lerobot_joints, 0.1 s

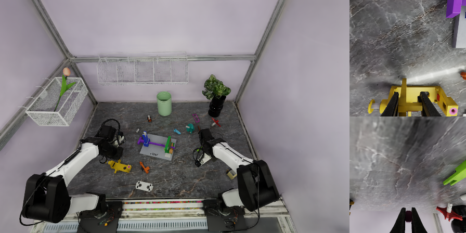R joints 17 81 44 -39 23 -111, 274 -292 55, 33 -32 -89, 81 58 9, 11. L joints -9 76 48 -48 0 6, 259 259 79, 24 -6 -97, -26 -97 0, 27. Camera -117 -55 878, 63 -1 -77, -2 -100 0
{"right_j1.pos": 16.8, "right_j2.pos": 80.9, "right_j3.pos": 44.0, "right_j4.pos": -39.3, "right_j5.pos": 23.4, "right_j6.pos": -111.1, "right_grip.pos": 12, "left_j1.pos": -9.2, "left_j2.pos": 75.7, "left_j3.pos": 48.2, "left_j4.pos": -47.8, "left_j5.pos": 0.2, "left_j6.pos": 5.8, "left_grip.pos": 30}

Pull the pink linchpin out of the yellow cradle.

{"right_j1.pos": 15.1, "right_j2.pos": 80.7, "right_j3.pos": 40.4, "right_j4.pos": -36.2, "right_j5.pos": 25.7, "right_j6.pos": -114.9, "right_grip.pos": 0, "left_j1.pos": -9.2, "left_j2.pos": 75.7, "left_j3.pos": 48.2, "left_j4.pos": -47.8, "left_j5.pos": 0.2, "left_j6.pos": 5.8, "left_grip.pos": 0}
